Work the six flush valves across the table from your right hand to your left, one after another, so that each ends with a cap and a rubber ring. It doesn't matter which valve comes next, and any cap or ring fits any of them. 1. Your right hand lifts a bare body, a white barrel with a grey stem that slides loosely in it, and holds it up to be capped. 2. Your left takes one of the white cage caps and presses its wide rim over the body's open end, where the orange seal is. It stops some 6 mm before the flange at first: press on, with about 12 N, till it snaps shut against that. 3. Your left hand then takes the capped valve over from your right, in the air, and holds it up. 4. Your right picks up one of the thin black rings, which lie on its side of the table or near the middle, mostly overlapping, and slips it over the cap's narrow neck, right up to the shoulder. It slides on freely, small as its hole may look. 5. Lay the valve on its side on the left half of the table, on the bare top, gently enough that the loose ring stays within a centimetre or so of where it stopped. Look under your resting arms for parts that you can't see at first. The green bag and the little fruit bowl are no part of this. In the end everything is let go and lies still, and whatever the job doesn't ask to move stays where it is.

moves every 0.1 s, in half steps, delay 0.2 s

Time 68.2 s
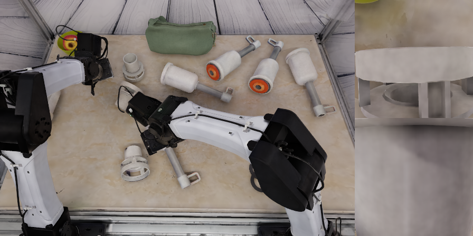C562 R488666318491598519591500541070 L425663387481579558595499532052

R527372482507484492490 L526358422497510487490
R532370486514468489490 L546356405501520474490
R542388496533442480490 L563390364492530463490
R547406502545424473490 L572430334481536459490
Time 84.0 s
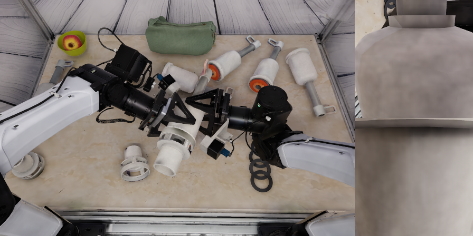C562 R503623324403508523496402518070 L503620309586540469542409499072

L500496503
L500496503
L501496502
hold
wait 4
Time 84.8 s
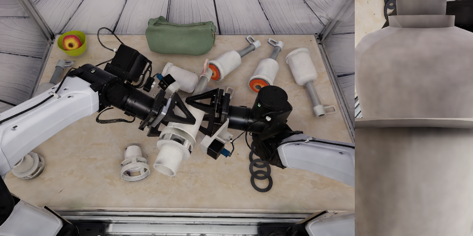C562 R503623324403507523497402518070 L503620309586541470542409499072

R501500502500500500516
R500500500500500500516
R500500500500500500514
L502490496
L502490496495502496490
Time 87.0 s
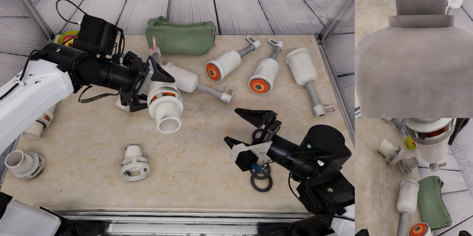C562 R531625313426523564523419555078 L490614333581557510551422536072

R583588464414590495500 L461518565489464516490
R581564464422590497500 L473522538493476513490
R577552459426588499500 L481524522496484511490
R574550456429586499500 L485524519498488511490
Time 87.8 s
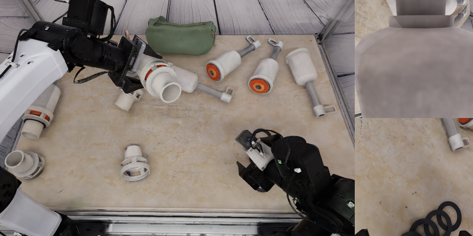C562 R547644301476575561573473563078 L484612345572565524545430555072

R550534440428576502500 L493504510
R547532439430574503500 L498500507
R543530437428572505500 L499498506
R539528435426568506500 L502498503
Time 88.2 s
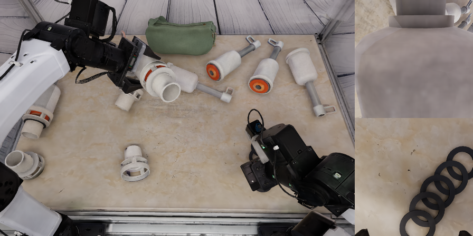C562 R553649294494593537593492537078 L482614347569568526546432557072

R532518453444556505500
R526512468458542504500
R513504475475522504500
R505500481484510502500
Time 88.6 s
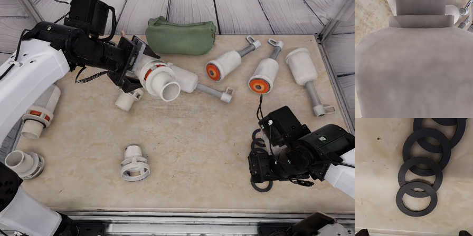C562 R559654289500600508600500504078 L482614347569567527545431556072

R500496480488502501500
R501496482490500500500
R502496483490500500500
R502498483490498500500
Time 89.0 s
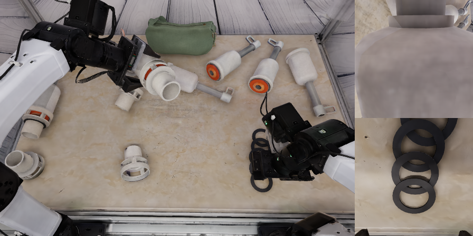C562 R560654289499600504600501496078 L482614348569567527545431556072

R502498486492498499500
R503500490494498499500
R501500494
hold
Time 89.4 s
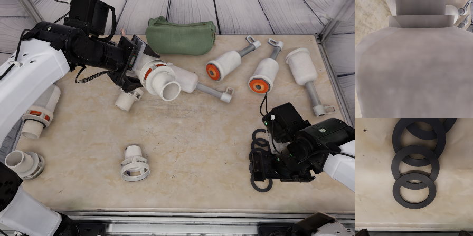C562 R560654287499600501600501496078 L482614348569567527545431556072

hold
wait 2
R495526514504498502500
R491550524511498504500
R491580524511498504500
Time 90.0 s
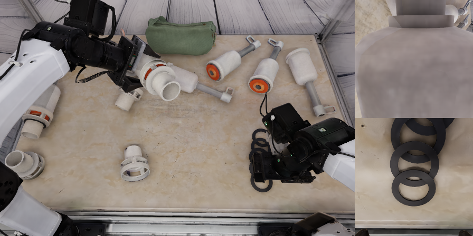C562 R560654287499600499600501496078 L482614348569567527545431556072

R493596520511500504500
R497584512507500502500
R499566508504500502500
R499544506
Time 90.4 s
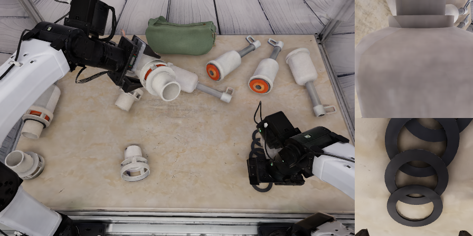C562 R560665287499600499600501497078 L482614347569567527545431556072

R501534502503500500500
R506528488499500498500
R510524477493500498500
R509518478493500498500
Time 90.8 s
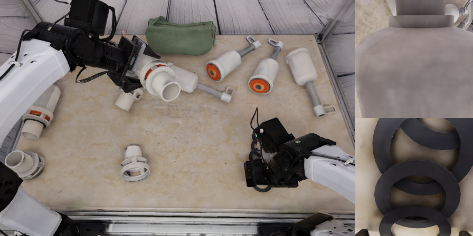C562 R560671287499600500600501497078 L482614347569567527545431556072

R508514484
R506512488
R504512489
R504510489
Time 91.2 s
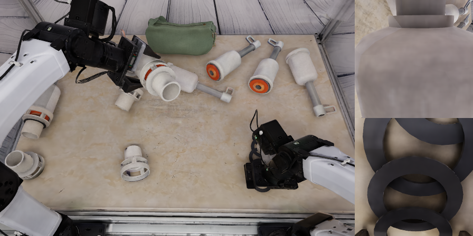C562 R560672286499600499600501496078 L482614347569567527545431556072

R504510489
R504510489499500498469
R504510489499500498469
R504508489497500500483
R504508489496500498484
R506508488496500498484
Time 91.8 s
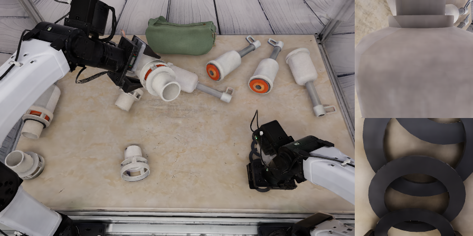C562 R560673286499600499600501496063 L482614347569567527545431556072

R506508488496500498484
R504508489
R504508489
R506508491
R506508491
R506508491
R506508491
R506508491
R507508490
R507508490
R506508491
R506508491
R506508491
R507508490
R510484480492500496490
R513460470488500494490
R505424476491500494490
R489392496499498498490
R453380528516496508490
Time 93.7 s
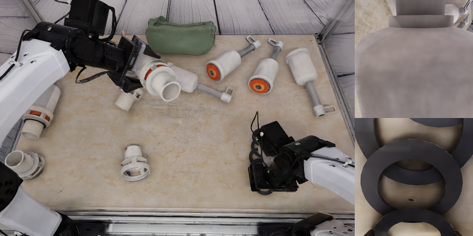C562 R561671283500600495600500497063 L482614347569567527545431556072

R426382544528494514490
R408388550536492518490
R398388558541492521490
R395384560543492523490
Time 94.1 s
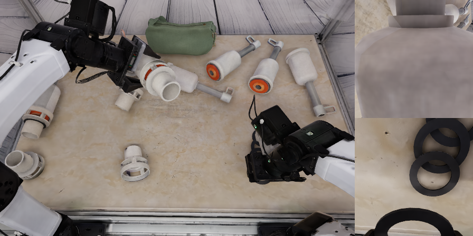C562 R553654289495600505600505503063 L482614347569567527545431556072

R396382564545492523490
R393380571548490524490
R390382574550490522490
R389378575551490524490
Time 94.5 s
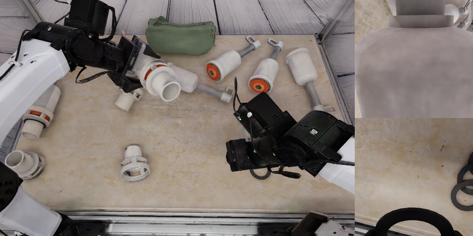C562 R536637297482596522598515516063 L482614347569567527545431556072

R385372577552490526490
R385368577552488528490
R383364577553488530490
R387372573549486528490
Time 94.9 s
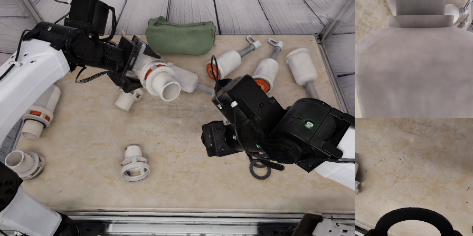C562 R518622306470587539594520528063 L482614347569567527545431556072

R393380571548486526490
R422410559536492521490
R448436547524498515490
R470454530517500512490
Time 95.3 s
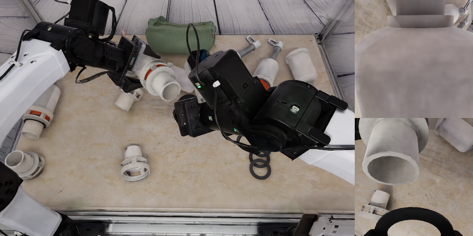C562 R502608315458575550589523540063 L482614347569567527545431556072

R481460522513502510490
R488460517513502510490
R488460517513502510490
R487460515513502510490
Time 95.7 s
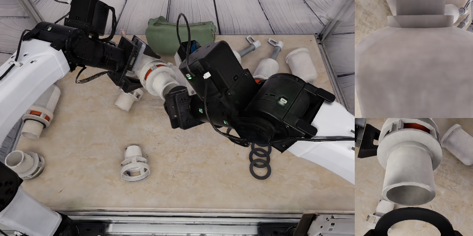C562 R499606318456573552588523542063 L482614347569567527545431556072

R487460515513502510490
R488466514512502509490
R493476510508502507490
R496488505
R498496501
